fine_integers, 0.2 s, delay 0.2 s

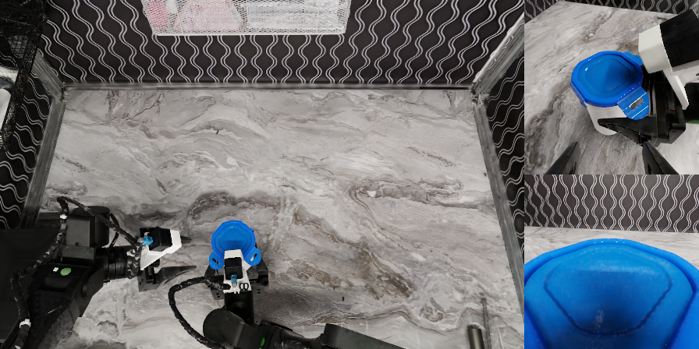R 276 51 91, 98 11 -16, 11 -99 -1, 77. L 252 141 155, 22 -86 -46, -96 -26 2, 53. Camera 79 -23 911, 41 2 -91, 1 -100 -2
27560,5081,9150,-23308,-1200,-19869,7661,25215,14075,15491,17926,-13535,10679,5280

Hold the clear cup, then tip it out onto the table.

27523,5307,10161,-20994,-5481,-17977,3603,25613,13606,14740,17848,-13509,10775,5358
